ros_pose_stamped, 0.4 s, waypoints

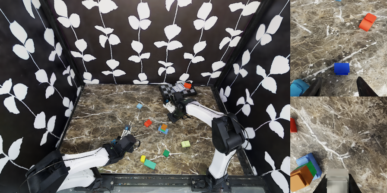R 367 -134 77, 23 16 -96, 58 -82 0, 31. L 222 144 64, 68 -14 -72, -21 -98 -1, 58. Camera -125 52 898, 64 -1 -77, 0 -100 1
right_pose: {position: {x: 0.3666, y: -0.1337, z: 0.0774}, orientation: {x: -0.943, y: -0.301, z: -0.137, w: 0.042}}
right_gripper: {position: 0.0306}
left_pose: {position: {x: 0.2218, y: 0.1442, z: 0.0638}, orientation: {x: 0.922, y: -0.100, z: 0.373, w: 0.037}}
left_gripper: {position: 0.0581}

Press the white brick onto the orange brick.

right_pose: {position: {x: 0.3283, y: -0.0784, z: 0.1076}, orientation: {x: -0.850, y: -0.494, z: -0.163, w: 0.087}}
right_gripper: {position: 0.0000}
left_pose: {position: {x: 0.2218, y: 0.1442, z: 0.0638}, orientation: {x: 0.921, y: -0.100, z: 0.375, w: 0.035}}
left_gripper: {position: 0.0579}
